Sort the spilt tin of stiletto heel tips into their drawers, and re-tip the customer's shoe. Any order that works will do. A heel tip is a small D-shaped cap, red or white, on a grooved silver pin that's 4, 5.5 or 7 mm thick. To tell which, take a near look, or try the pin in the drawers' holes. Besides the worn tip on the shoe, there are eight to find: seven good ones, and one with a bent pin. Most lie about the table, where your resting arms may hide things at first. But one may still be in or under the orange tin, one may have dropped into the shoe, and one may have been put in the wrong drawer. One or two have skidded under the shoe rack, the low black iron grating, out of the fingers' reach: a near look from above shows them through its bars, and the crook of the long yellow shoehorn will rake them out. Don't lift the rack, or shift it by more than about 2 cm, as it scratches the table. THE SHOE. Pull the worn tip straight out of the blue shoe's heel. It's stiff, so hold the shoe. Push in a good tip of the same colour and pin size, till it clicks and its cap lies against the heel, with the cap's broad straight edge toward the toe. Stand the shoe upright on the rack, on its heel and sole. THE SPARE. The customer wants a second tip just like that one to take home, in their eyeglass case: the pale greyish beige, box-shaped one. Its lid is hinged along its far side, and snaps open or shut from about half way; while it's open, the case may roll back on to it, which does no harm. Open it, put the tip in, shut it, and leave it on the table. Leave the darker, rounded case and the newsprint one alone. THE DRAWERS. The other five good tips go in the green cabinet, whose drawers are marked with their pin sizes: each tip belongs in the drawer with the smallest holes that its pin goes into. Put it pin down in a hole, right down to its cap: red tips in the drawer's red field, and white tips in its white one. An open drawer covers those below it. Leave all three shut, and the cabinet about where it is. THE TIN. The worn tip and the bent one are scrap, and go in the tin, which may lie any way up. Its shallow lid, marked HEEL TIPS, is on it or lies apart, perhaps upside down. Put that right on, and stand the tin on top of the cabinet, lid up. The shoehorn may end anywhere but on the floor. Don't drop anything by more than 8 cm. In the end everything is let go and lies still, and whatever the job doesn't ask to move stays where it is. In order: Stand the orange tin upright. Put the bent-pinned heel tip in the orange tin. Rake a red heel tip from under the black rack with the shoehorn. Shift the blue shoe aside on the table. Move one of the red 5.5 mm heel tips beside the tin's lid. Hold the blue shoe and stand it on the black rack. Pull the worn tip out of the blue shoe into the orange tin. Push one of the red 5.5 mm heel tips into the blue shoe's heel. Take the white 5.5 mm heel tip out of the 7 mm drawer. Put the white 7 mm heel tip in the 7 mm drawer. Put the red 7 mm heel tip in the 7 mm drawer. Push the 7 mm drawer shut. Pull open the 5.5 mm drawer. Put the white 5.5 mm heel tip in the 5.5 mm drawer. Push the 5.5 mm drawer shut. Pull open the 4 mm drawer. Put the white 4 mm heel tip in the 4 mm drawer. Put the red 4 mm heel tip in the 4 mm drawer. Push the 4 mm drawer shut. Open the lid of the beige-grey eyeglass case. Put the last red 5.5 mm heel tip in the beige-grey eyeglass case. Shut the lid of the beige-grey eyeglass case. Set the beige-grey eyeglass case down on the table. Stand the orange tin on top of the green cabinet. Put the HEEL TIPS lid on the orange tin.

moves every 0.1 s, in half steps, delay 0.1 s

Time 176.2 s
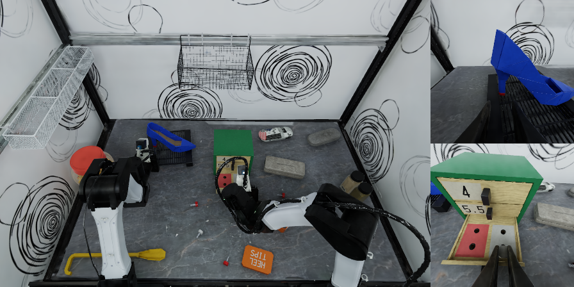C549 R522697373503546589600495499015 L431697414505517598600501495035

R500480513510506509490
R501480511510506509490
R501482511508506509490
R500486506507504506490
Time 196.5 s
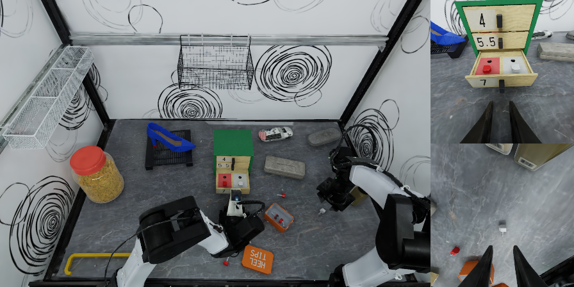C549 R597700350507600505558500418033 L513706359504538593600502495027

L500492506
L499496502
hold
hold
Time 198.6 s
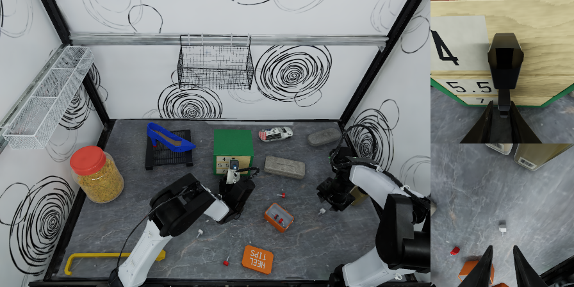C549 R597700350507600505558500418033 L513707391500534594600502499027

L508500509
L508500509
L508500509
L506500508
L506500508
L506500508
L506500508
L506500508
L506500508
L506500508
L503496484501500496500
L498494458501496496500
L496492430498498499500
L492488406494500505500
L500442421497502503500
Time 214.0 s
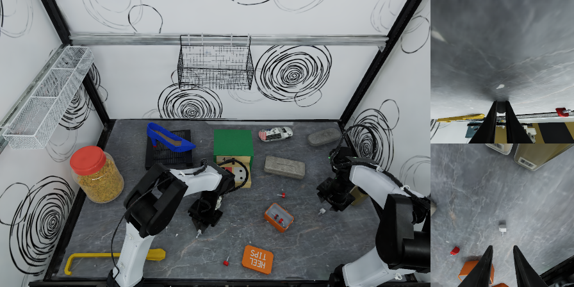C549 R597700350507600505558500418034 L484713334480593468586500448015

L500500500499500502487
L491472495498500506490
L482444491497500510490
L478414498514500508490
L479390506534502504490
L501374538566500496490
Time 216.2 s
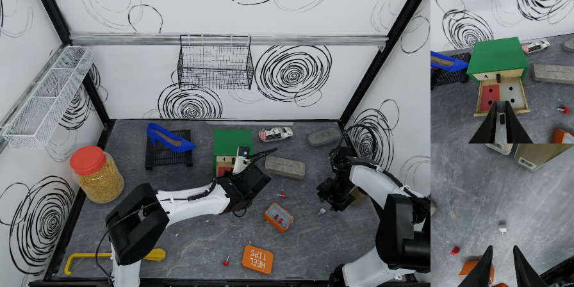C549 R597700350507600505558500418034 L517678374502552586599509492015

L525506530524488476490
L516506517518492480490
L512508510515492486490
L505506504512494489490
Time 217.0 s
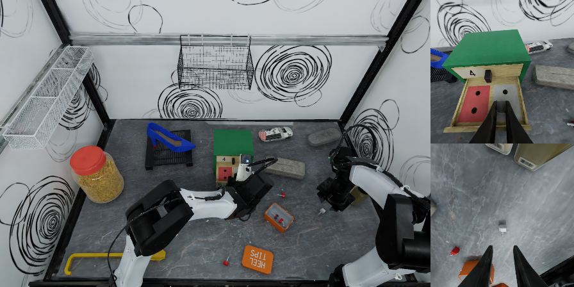C549 R597700350507600505558500418034 L520688377502547588600506495015

L505476506512494489490
L505478504512494489490
L505478504512494489490
L503480503509496490490
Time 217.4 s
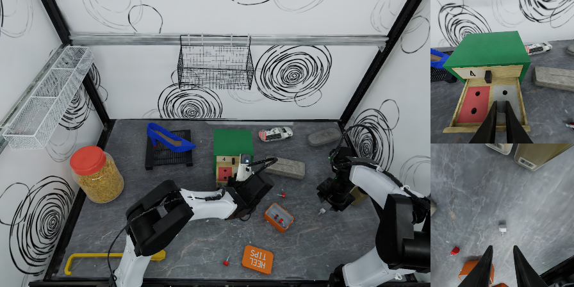C549 R597700350507600505558500418034 L520688377501546589600505496015

L501484502509496492490
L501488502506498495490
L501490502
L502492501
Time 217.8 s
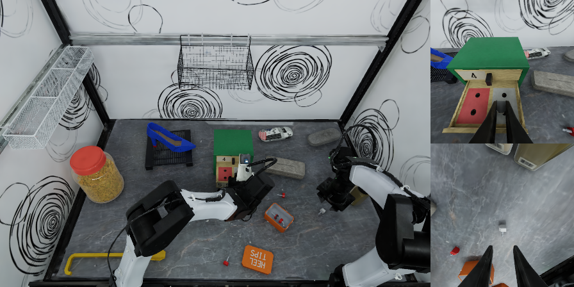C549 R597700350507600505558500418034 L520686378501542591600502498015

L500496500
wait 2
L503502497
L506504495499500498490
L506508493
L506512493
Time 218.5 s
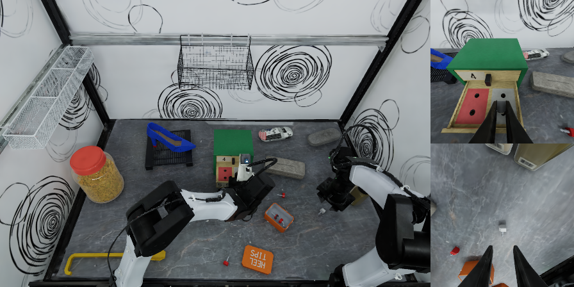C549 R597700350507600505558500418034 L521686378502542591600501498015

L504512495
L501510496
L501512498
L498512499
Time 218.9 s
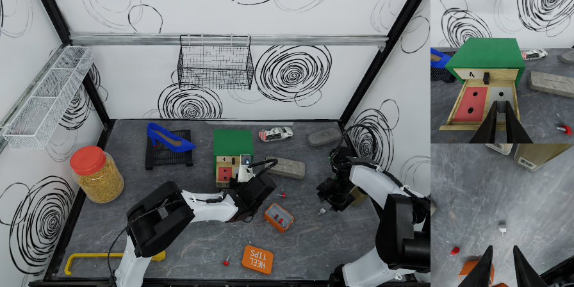C549 R597700350507600505558500418034 L522686377502542591600499498015

L500512500
L500514500
L500516500
L500516500
L500512500
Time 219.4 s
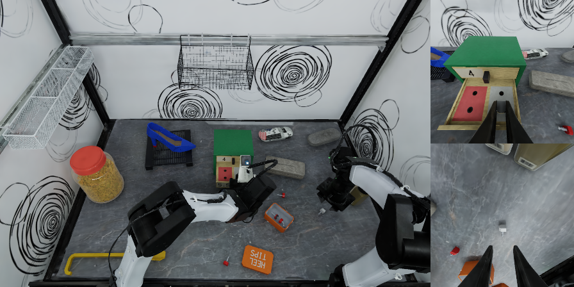C549 R597700350507600505558500418034 L522687377502542591600500498015

L502510501
L500514500
L500520500
L498516499
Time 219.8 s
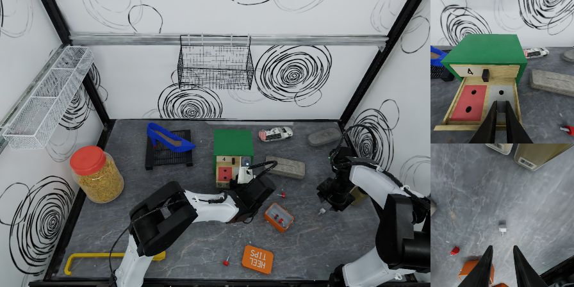C549 R597700350507600505558500418034 L522689377502542591600500498015

L500510500
L500506500
L500506500
L500506500
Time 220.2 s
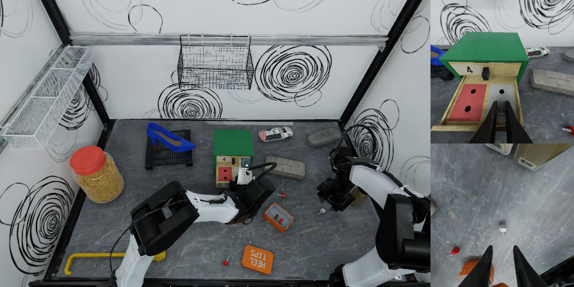C549 R597700350507600505558500418034 L521690377502542591600500498015

L500506500
L500504500
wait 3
L500502500499502502514
L500502500499502502513
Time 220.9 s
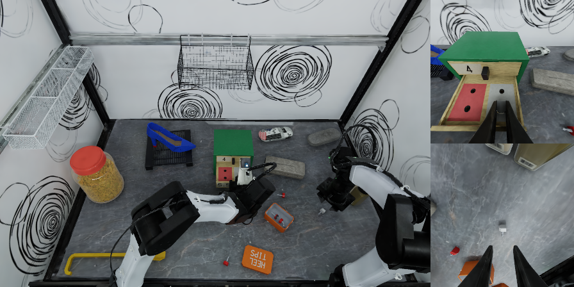C549 R597700350507600505558500418034 L521690377502542591600500498015

L500502500499502502511
hold
hold
hold
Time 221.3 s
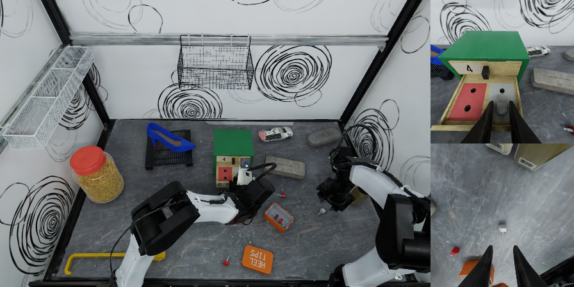C549 R597700350507600505558500418034 L521690377502542591600500498026

L495484490499500504500
L488468478496498507500
L485438464501496502500
L487408452510494495500
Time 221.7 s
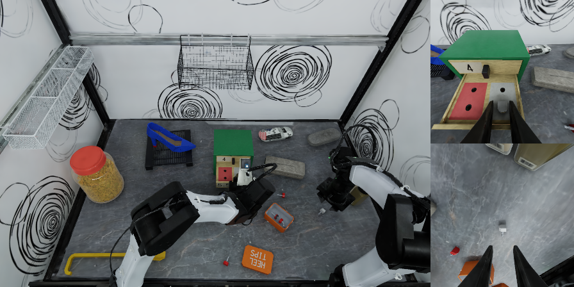C549 R597700350507600505558500418034 L521690375501544590600503497026

L480418434520494483500
L468448416525494478500
L462506430522496483500
L472538454516496488500
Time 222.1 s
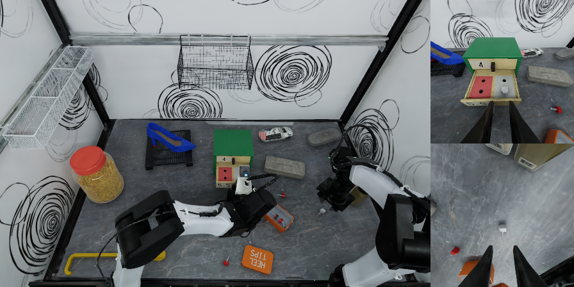C549 R597700350507600505558500418034 L518685364504538592600501496026

L478542491510494493500
L480544511504494499500
L485526514502494499500
L488506513502494499500
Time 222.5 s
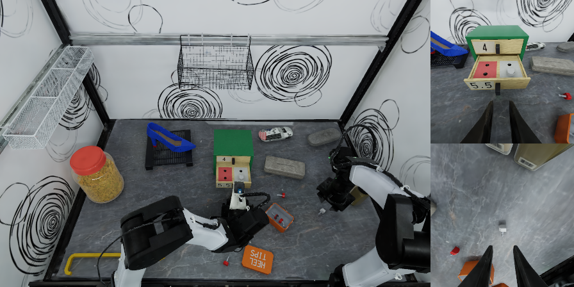C549 R597700350507600505558500418034 L515695359504536593600501495026

L495490509503496497500
L498488506
L498490506
L498490506
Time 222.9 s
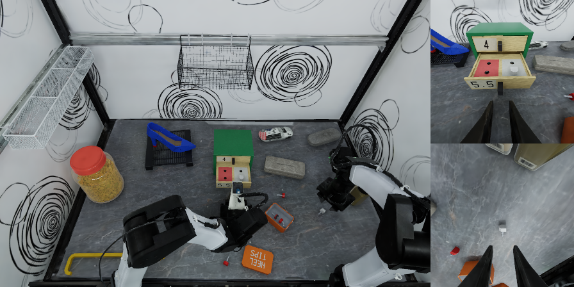C549 R597700350507600505558500418034 L514696360503536593600501496026

L498490506
L498490506
L499490504
L501492502
L501492502
L502492501
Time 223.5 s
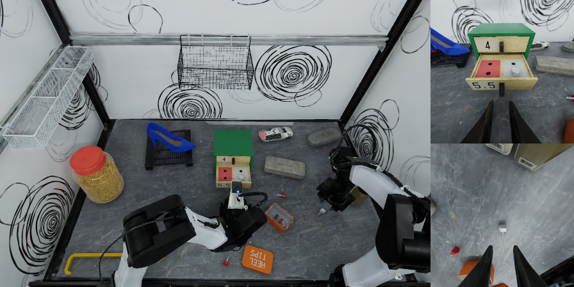C549 R597700350507600505558500418034 L513696360502536593600502497026

L504492501
L504494501
L504494501
hold
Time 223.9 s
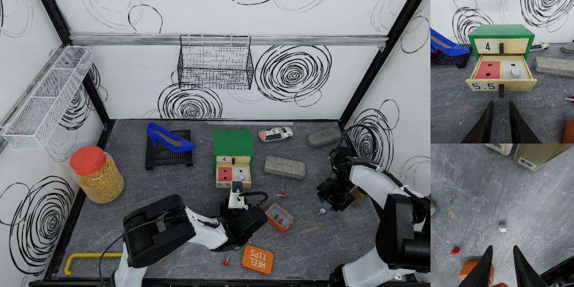C549 R597700350507600505558500418034 L514695361502535594600501497026

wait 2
L506502521502504499500
L514504544503508497500
L514510565502508499500
L516524573499510502500
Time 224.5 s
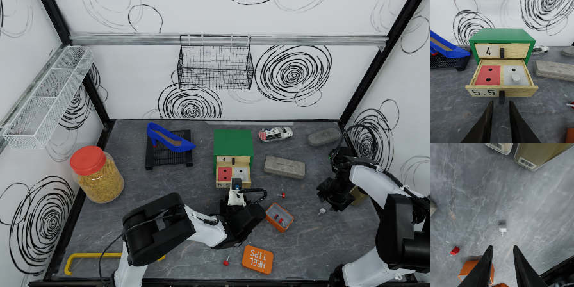C549 R597700350507600505558500418034 L513693365502533594600499498026

L517528576496510505500
L516528580494510505500
L514522579494508505500
L512522574495508503500
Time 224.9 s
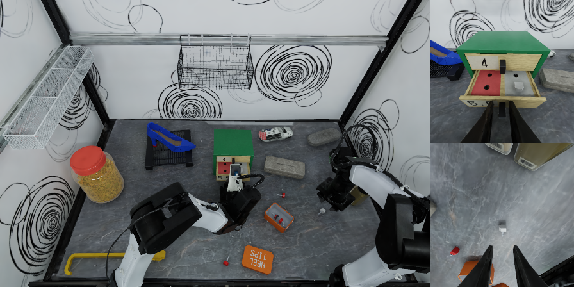C549 R597700350507600505558500418034 L514694378501533594600500499026

L510522559495508503500
L509524548495506503500
L508522538498506501500
L507522533498504501500
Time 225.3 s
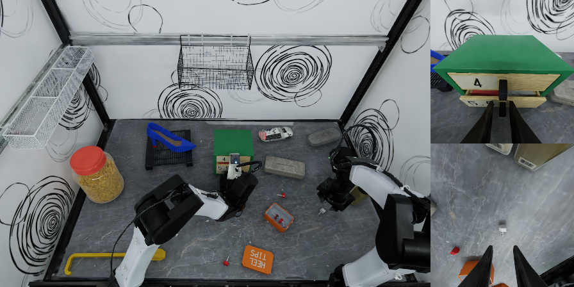C549 R597700350507600505558500418034 L514694388501533594600500499026

L506522521
L505522512
L506522508
L506522508
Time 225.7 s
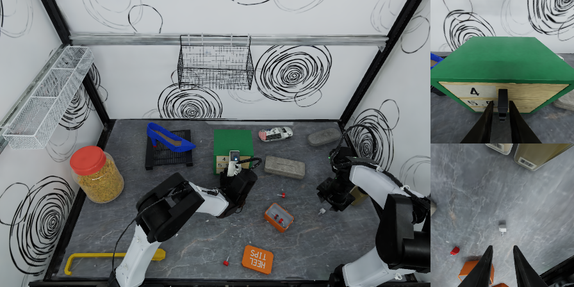C549 R597700350507600505558500418034 L514694391501533594600500499026

L506522508
L506522508
L507522506
L507522506
L504522507
L505522506
L507522506
L507522506
L507522506
L501520482498502499500
L496518455498498499500
L494514427495500503500
L490508407491500508500
L497458424494504505500
L501414452498504499500
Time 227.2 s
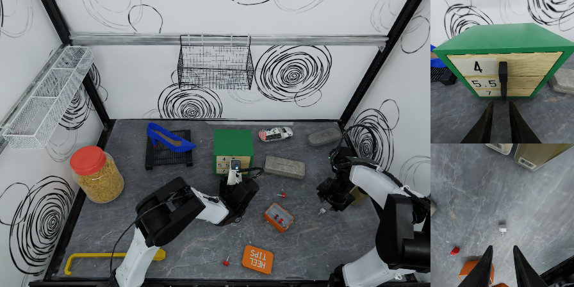C549 R597700350507600505558500418034 L514697382500536593600505498026

L497414495502500494500
L494438519504496493500
L496474522
L495496511
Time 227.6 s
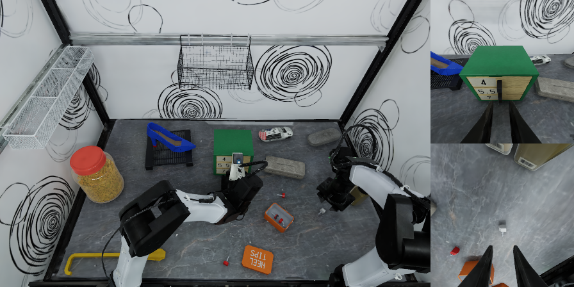C549 R597700350507600505558500418034 L515684381502534594600500497026

L499506498
L502508494
L504506495
L504506495
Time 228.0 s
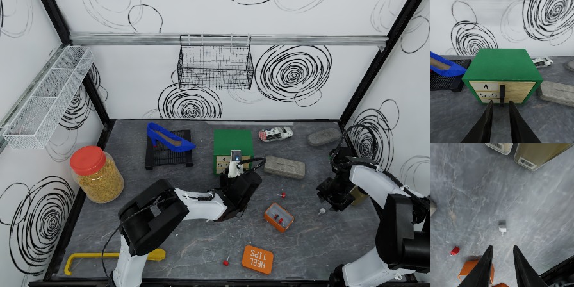C549 R597700350507600505558500418034 L514683382501534594600500499026

L504506495
L501504496
hold
hold
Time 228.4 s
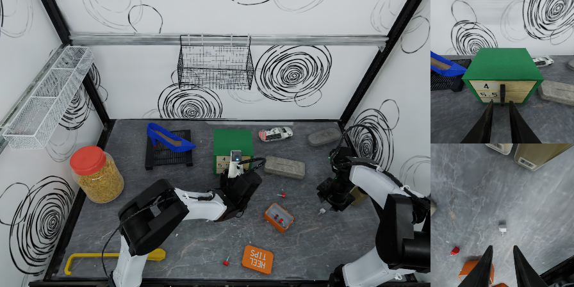C549 R597700350507600505558500418034 L514683382501534594600501499026

L506508516498504499500
L513514535498508499500
L510520545498506499500
L502526549499502502500
L501518532
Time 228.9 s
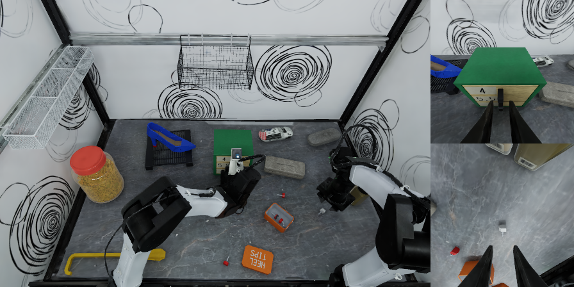C549 R597700350507600505558500418034 L514685386502535594600500497026

L508508517
L510498507
L508496507
L507498506
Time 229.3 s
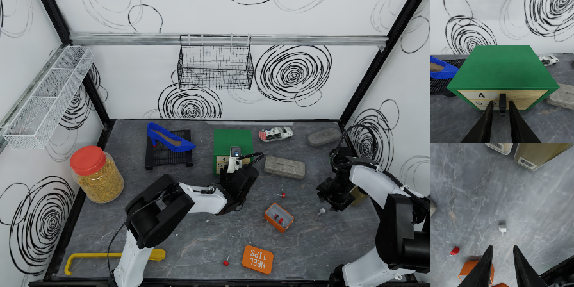C549 R597700350507600505558500418034 L514687388502536593600502498026

L507500506
L507500504
L503502503
hold
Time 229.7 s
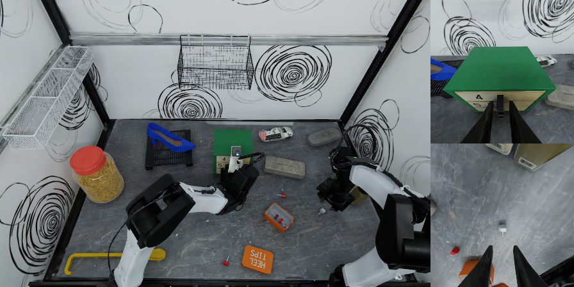C549 R597700350507600505558500418034 L515687389503535594600501497026

hold
hold
L498502499498500499494
L498502499498500499494
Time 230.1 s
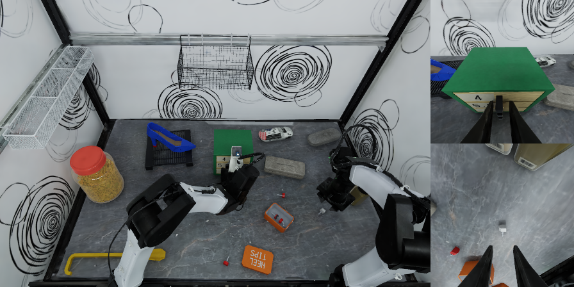C549 R597700350507600505558500418034 L515687389503535594600501496026

L498502499500500500488
L498502499500498500488
L498502499500500500491
L502502499498500499493
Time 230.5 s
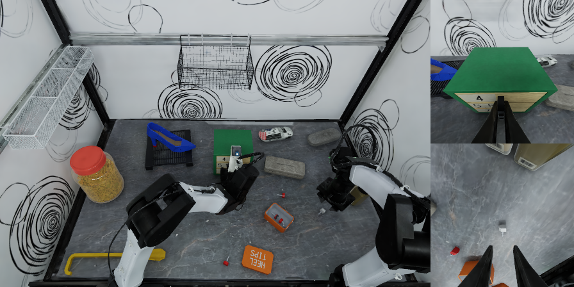C549 R597700350507600505558500418034 L514687389502535594600501497011

L502502499499502498494
L503502497499502498495
L502502499500502500495
L499500475501498498504
L493500454501494498500
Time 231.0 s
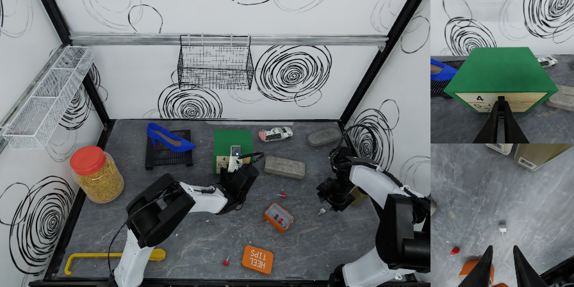C549 R597700350507600505558500418034 L514687389502535594600501497010

L491502433
L488502413
L489502409
L489502409
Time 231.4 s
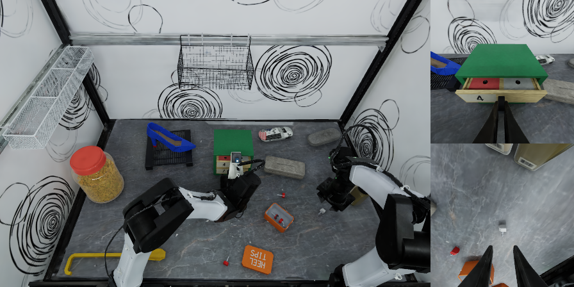C549 R597700350507600505558500418034 L514687381502534594600500498010

L494502421498500501500
L498502429498502501500
L498502449
L499500466
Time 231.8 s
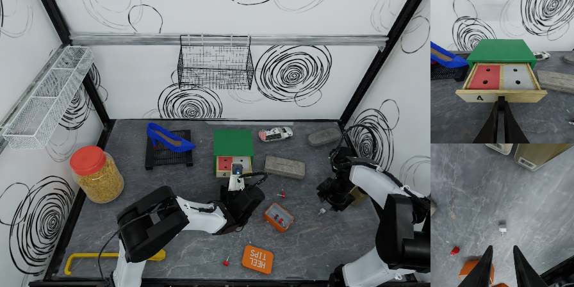C549 R597700350507600505558500418034 L514687371502534594600500498010

L500500477
L499500481
L499500481
L499500481
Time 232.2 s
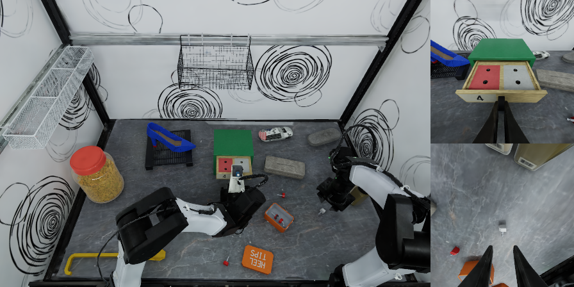C549 R597700350507600505558500418034 L514687370502534594600500498010

L499500483
L499500489
L499500496
hold
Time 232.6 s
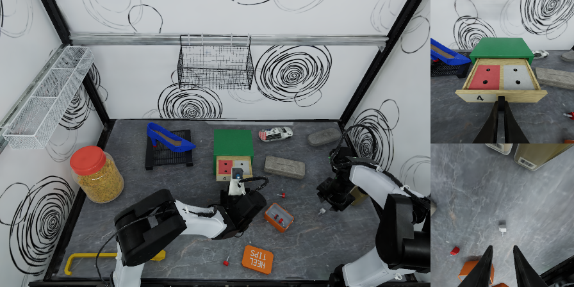C549 R597700350507600505558500418034 L514687368502535594600500498010

hold
hold
L498500501499500502521
L498500501499500502521
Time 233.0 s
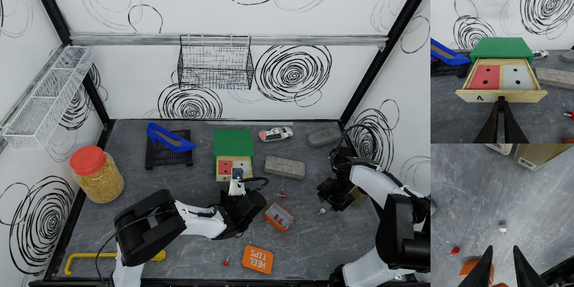C549 R597700350507600505558500418034 L514687368502535594600500497013

L498498501502500501514
L494494507
L494492507
L498488508505496497500
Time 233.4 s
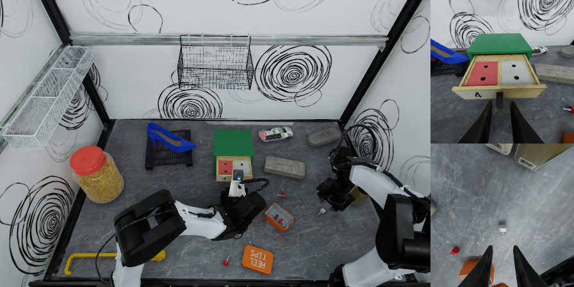C549 R597700350507600505558500418034 L514688367504537593600502495030

L498488508505496497500
L498490508
L496492505
L499494504
